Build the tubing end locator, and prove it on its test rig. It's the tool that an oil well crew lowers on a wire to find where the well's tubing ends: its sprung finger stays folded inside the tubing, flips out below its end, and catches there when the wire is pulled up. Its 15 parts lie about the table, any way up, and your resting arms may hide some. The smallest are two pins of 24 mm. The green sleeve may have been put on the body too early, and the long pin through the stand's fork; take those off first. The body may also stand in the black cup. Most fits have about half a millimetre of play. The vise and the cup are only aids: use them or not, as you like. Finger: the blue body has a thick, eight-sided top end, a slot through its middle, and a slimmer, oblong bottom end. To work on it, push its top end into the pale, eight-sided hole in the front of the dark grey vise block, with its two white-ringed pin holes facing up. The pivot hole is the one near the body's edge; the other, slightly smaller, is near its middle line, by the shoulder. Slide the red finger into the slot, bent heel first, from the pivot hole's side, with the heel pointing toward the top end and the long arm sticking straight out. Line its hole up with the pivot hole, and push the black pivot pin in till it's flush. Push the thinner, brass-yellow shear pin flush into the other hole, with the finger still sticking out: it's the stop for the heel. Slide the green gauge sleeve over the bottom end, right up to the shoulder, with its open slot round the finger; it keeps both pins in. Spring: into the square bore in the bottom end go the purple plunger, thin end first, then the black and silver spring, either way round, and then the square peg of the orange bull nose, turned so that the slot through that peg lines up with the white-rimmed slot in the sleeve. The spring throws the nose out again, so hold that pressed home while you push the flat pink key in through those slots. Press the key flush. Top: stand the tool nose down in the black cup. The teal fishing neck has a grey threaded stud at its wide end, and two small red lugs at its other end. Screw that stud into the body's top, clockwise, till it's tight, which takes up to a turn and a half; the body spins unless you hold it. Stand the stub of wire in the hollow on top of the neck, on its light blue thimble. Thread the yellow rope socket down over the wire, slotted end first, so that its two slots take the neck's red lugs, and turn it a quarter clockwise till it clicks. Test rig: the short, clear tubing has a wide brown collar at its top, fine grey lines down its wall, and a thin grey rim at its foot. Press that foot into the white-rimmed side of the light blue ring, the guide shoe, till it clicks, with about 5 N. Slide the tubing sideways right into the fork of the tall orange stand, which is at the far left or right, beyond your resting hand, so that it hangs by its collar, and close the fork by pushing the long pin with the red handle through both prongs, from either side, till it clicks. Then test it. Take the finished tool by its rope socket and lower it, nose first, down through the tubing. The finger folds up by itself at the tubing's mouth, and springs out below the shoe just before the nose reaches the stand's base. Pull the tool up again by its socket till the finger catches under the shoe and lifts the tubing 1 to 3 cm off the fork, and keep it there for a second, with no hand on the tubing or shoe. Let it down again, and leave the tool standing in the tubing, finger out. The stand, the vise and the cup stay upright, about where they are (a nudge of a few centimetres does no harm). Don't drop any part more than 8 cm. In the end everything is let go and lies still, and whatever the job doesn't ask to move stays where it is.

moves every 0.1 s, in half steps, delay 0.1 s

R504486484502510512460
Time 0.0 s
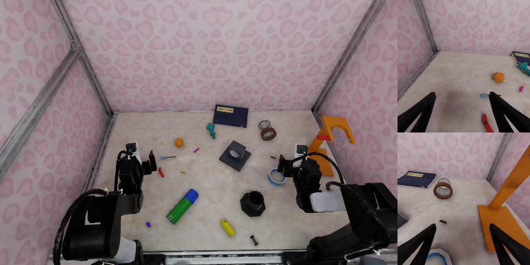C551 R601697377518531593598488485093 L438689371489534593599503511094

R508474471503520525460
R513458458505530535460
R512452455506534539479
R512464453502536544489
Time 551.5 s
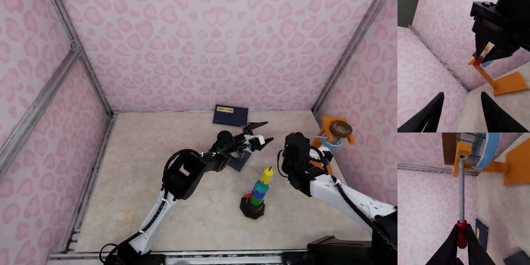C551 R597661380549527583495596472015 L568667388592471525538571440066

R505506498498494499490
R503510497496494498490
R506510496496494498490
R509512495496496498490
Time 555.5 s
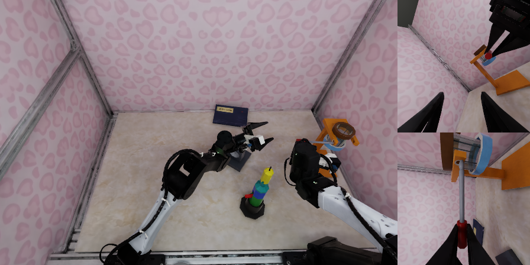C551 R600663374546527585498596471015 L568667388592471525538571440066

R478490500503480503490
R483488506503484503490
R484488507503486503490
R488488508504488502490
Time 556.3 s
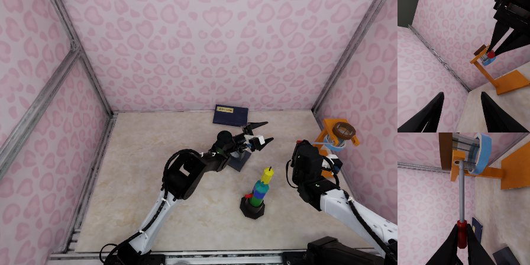C551 R600663373544527586499596471015 L568667388592471525538571440066

R484488507504488502490
R484488507504488502490
R486488507504488502490
R485488505503490503490
R486488503503492503490
R488490504504492502490
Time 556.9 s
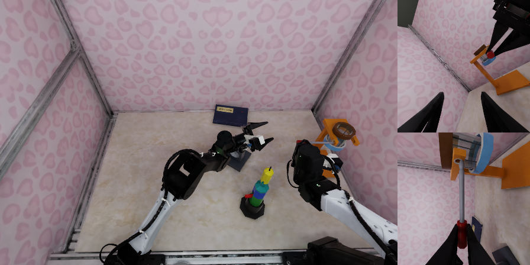C551 R600663373542527587500596471015 L568667388592471525538571440066

R488492504504494502490
R488496504501494503490
R490496503
R495496502
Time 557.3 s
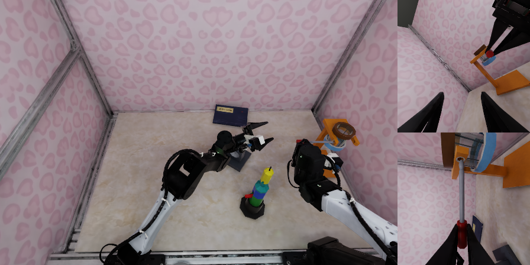C551 R600662373540527588500596471015 L568667388592471525538571440066

R497496501
R499496502
R499496502
R500496500
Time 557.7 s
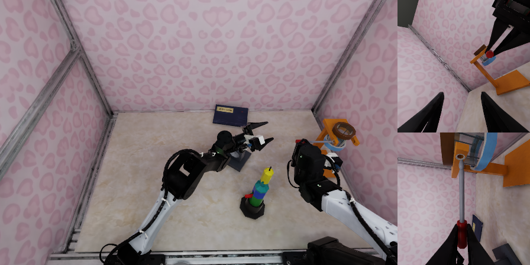C551 R599662373539527588500596471015 L568667388592471525538571440066

R500496500
R500496500
hold
hold
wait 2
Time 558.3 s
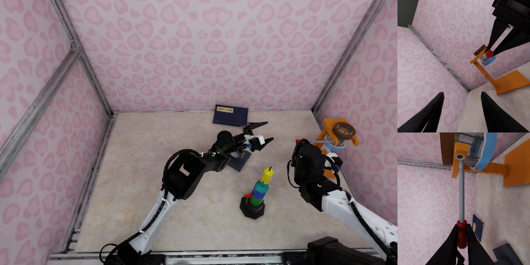C551 R599662373539527588499596472015 L568667388592471525538571440066

hold
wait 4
L510504502486502503500
L520508504470504505500
L525512508457504506500
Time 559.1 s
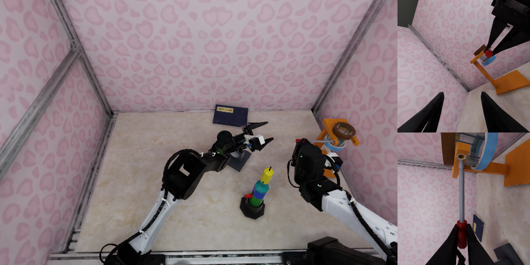C551 R599662373539526588499596472015 L569667388593472525538570439066

L525510512450504506500
L529504509446506504500
L529496508446506504500
L529486509447506502500
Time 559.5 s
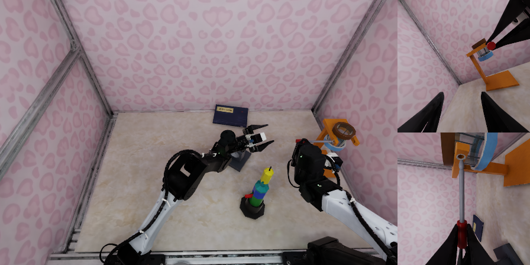C551 R599662373539527588499596472015 L571674390594483529534555424066

L529482509447506502500
L527476507452506502500
L526476506456504502500
L523476503463504500500
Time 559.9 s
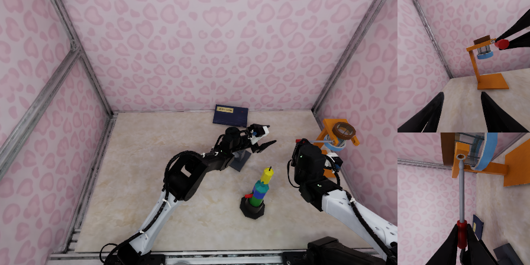C551 R599662373539527588499596472015 L574677391595492531531538413066

L523476503466504499500
L523476501466504499500
L523478501466504499500
L518482499474504500500
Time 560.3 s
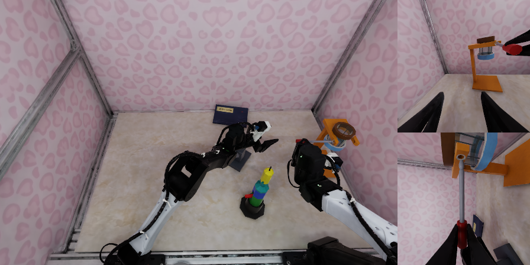C551 R599662373539527588499596472015 L576677392595500531530520407066

L514484497483504500500
L510486497492504499500
L510480497
L510478496
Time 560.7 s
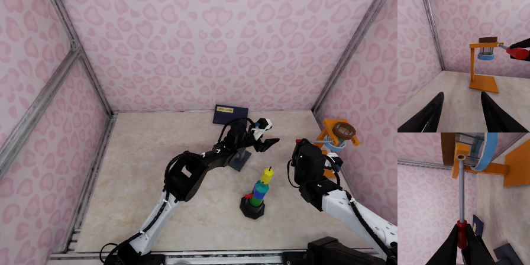C551 R599662373540527588499596472015 L577678392595504530529512405066

L510478496
L509482495
L507492494
L504500495
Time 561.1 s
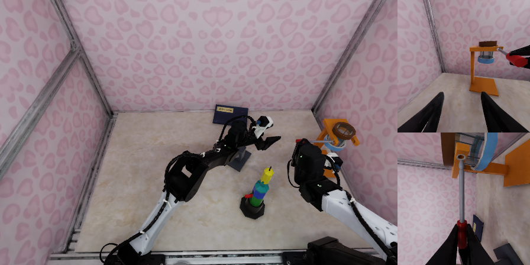C551 R599662373539527588499596472015 L578675392595502530529512405066

L502504496
hold
hold
hold
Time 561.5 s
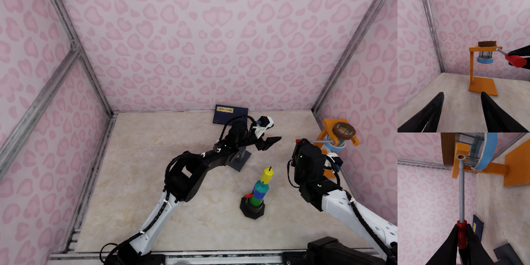C551 R599662373539526588499596472015 L578675392596502529529511405066

hold
R501500503
hold
R503498503
R503500503
R503500503500502500490
R503502503
R505504504
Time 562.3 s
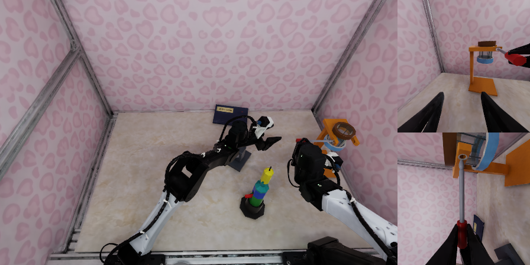C551 R599661373540526588499596472015 L578675392596502529529511405066

R507504503
R506506502
R503506503
R503506503
R503506503
R501504503
R499504502
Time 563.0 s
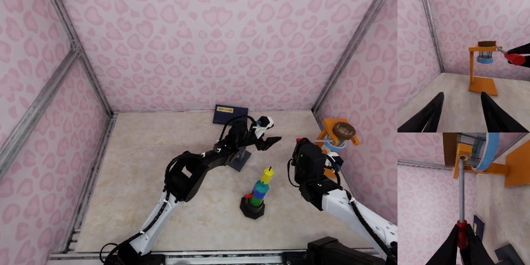C551 R600661374540526588499596472015 L578675392596502529529511405066

hold
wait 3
R501500503
hold
R504502502500502500490
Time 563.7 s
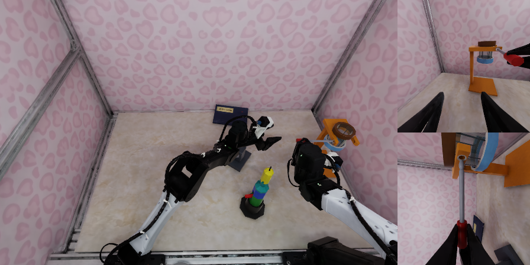C551 R600662374540526588499596472015 L578675392596502529529511405066

hold
R504502502
R504500502
R506500502
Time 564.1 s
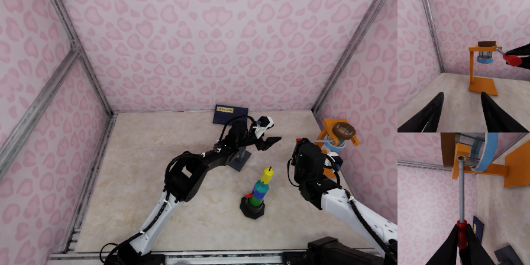C551 R600662374541526587499596472015 L578675392596502529529511405066

R504500502498502499490
R504500502
R504498502
hold
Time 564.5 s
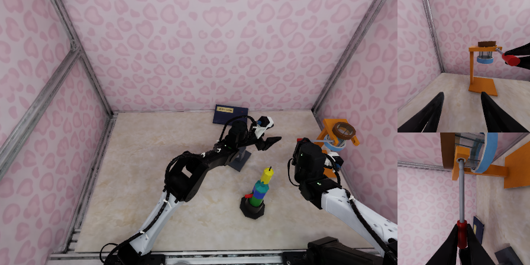C551 R601662374541526587498596472015 L578675392596502529529512405066

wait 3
R504500502
R504500502
R506500500500502500490
R506500500
R506500500
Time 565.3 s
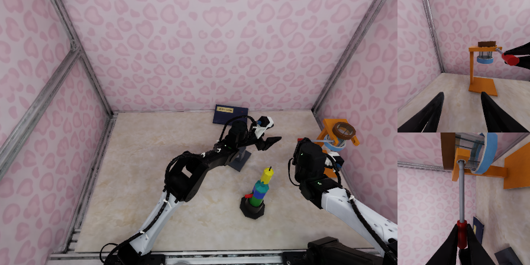C551 R601662374542527587498596471015 L578675392596502529529512405066

R507500503
R507500503500504500490
R509500504
R510500502
R510500502
hold
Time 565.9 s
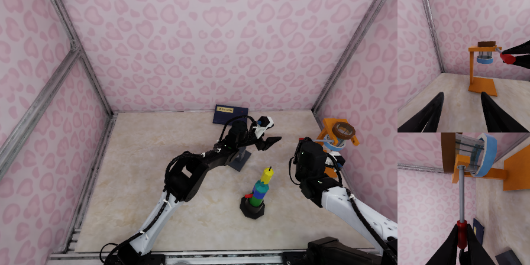C551 R603662375543527586498596471015 L578675392596502529529512405066

hold
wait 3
R496502500501496498490
R494502500499490497490
R496502500498490499490
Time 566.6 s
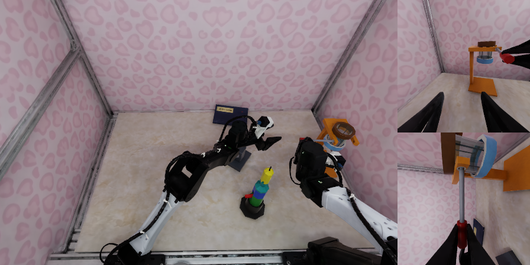C551 R603662375544527586498596471015 L578675392596502529529512405066

R497502497498490499490
R495502496500488500490
R496502494500488500490
R500502494501490498490
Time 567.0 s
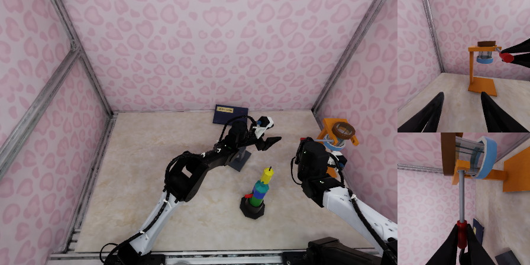C551 R604662375542528586498596470015 L578675392596502529529512405066

R506502491501492498490
R503502493501492498490
R505502493501494498490
R505502493502494496490
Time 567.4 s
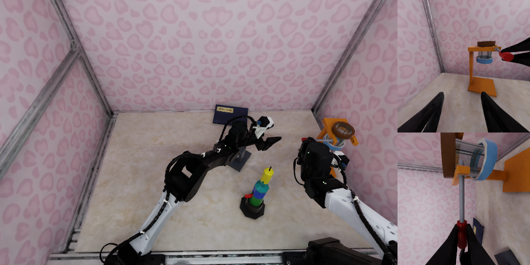C551 R605662375541528587498595470015 L578675392596502529529512405066

R505502493502494496490
R505502493502494496490
R505500493
R504500495
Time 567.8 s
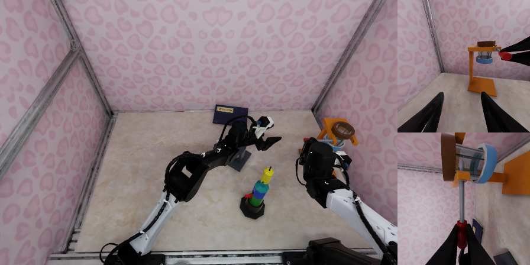C551 R607662374541528587499595470015 L578675392596502529529512405066

R504500495
R507500492503498499490
R510500491504500500490
R507500492
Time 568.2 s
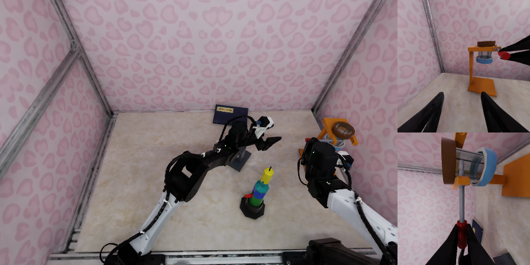C551 R609662374541528587499595469015 L578675392596502529529512405066

R504502491
R501502492
R499502493
R499502493
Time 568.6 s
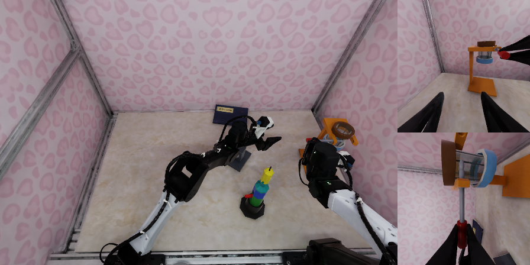C551 R609662374541528587499595470015 L578675392596502529529512405066

R499502493
R499502493
R500502494
R502502494
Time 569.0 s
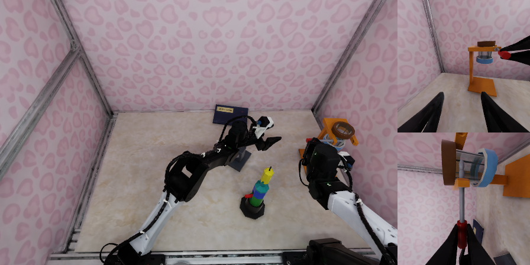C551 R609662374540526588499596472015 L578675392596502529529512405066

R502502494
R504502495
R504502495
R506502496
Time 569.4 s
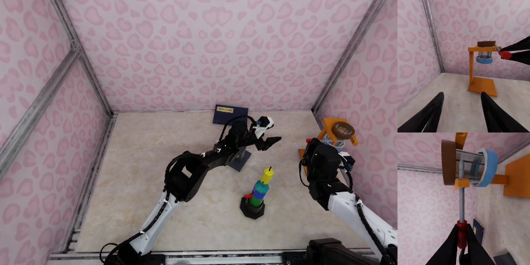C551 R609662374539526588499596472015 L578675392596502529529512405066

R505502498
R505502498
R505502498
R505502498
R507500499
R509500499
R511500500
R508500501
R510500502
R512500503
R514500503
R518500503
R518500503
R521500502
R518500503
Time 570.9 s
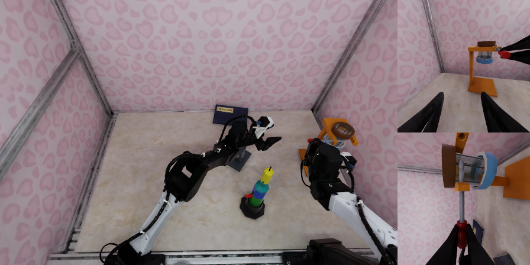C551 R611662374539526588499596472015 L578675391596502529529512405066

R518500503
R518500503
R518500503
R518500503
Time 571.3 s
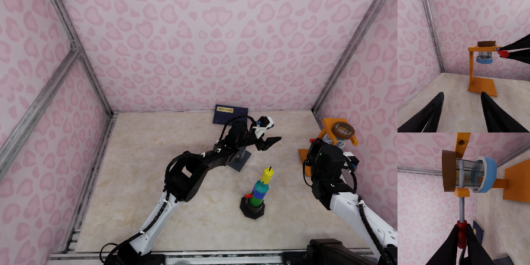C551 R613662374540526588499596471015 L578675391596502529529512405066

R518500503
R519500501499502502490
R522500500
R518502499
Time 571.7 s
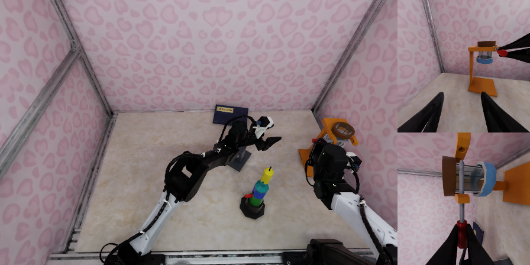C551 R615662374540526588499596472015 L578675391596502529529512405066

R515502500
R511502500
R508502501
R508502501
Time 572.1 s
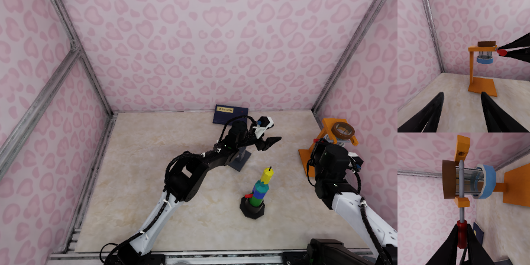C551 R616662373540527588498596472015 L578675391596502529529512405066

R508502501
R506502500
R504502502
hold
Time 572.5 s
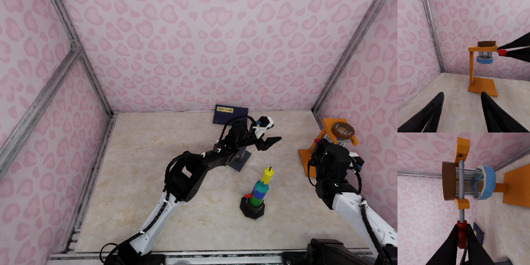C551 R617661373540527588498596472015 L578675391596502529529512405066

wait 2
R503502503
R506500502
R506500502
R506500502
R506500502
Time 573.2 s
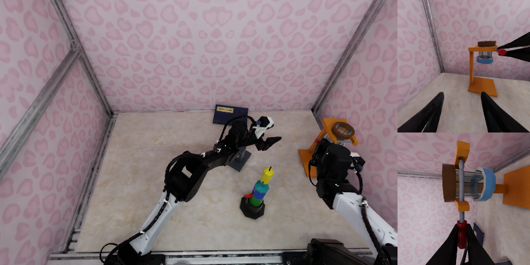C551 R618661373541527587498596472015 L578675391596502529529512405066

R506500502
R506502502
R506500502
R507500503
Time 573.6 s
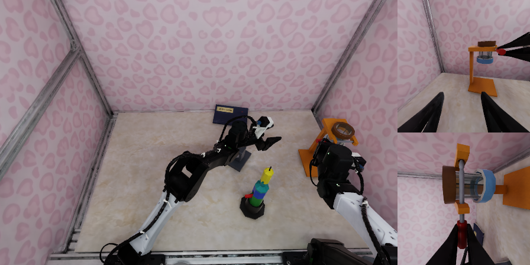C551 R618661373540527587498596472015 L578675391596502529529512405066

R507500503
R507502503
R507502503
R508502501
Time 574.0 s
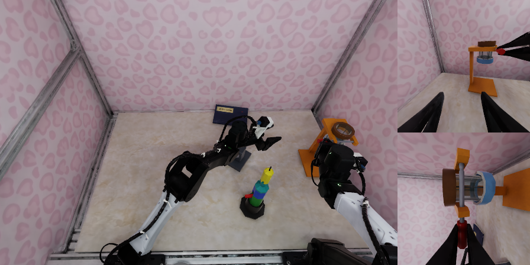C551 R620662373540527587498596471015 L578675391596502529529512405066

R506502500
R504502502
hold
hold
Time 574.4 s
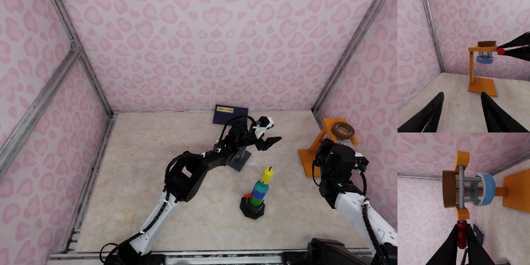C551 R620662373540527588498596471015 L578675391596502529529512405066

R503500503
R505500504501498498490
R509500504
R511500505
R512500503
R513500501500500500490
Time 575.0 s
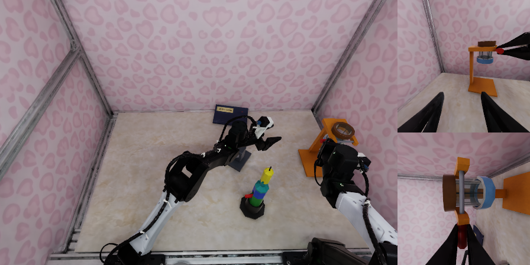C551 R623662373541527587498596471015 L578675391596502529529512405066

R511502500
R508502501
R506502500
R506502502
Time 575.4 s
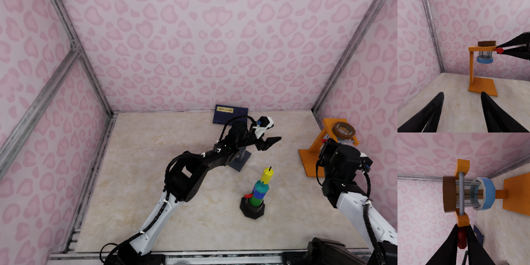C551 R623661373540527588498596472015 L578675391596502529529512405066

R506502502
R506502502
R506502502
R506502502
R506502502
R506502502
R506502502
R506502502
R506502502
R506502502
R510502502
R513502501
R513502501
R510504502
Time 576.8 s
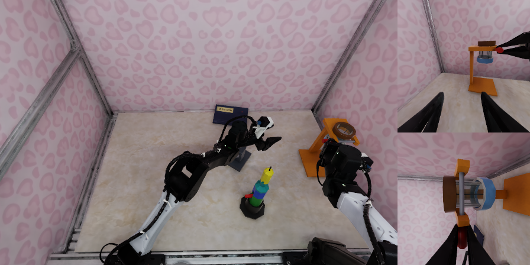C551 R624661373539526588498596472015 L578675391596502529529512405066

R508504501
R508504501
R508504501
R508504501
R508504501
R508504501
R508504501
R508504501
R508504501
R508504501
R508504501
R504502502
R497500501
R499500502498504499516
R499500502498504499516
R502500501498504499513
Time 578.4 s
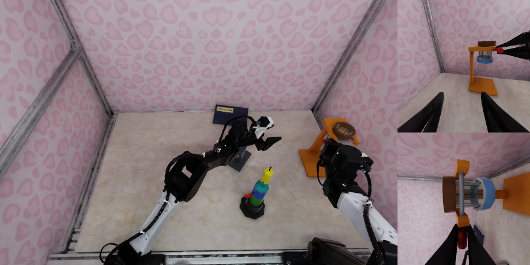C551 R625662373541527587498596471022 L578675391596502529529512405066

R488494508
R480490511504492500500
R482490512504492500500
R483490510504492502500
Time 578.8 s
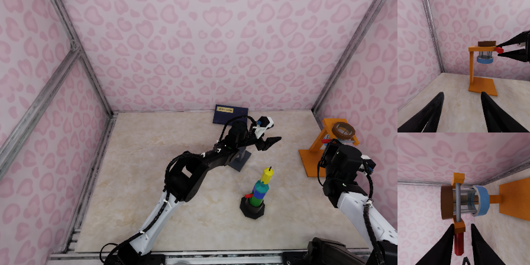C551 R627663372545528585497595470029 L578675391596502529529512405066

R485490509504492500500
R488490508504494500500
R491492505504496500500
R494492504
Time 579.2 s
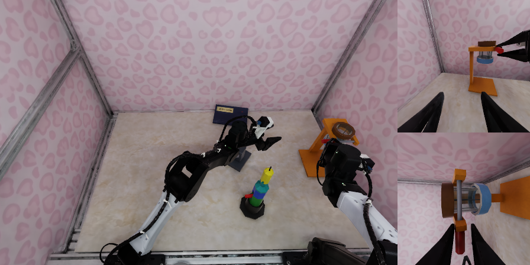C551 R626662372544528585498595470029 L578675391596502529529512405066

R497494503
R499496502
hold
hold
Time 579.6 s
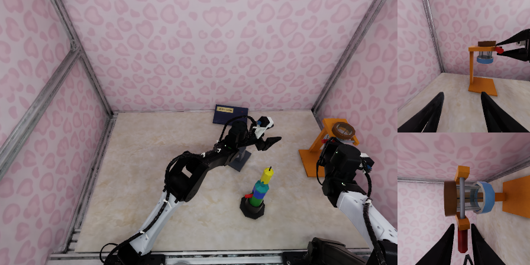C551 R625661373543526586498596472029 L578675391596502529529512405066

hold
R501504498
R501504498
R501504498
R501504498
R501504498
R501504498
R484500485
R468496472
R455494458
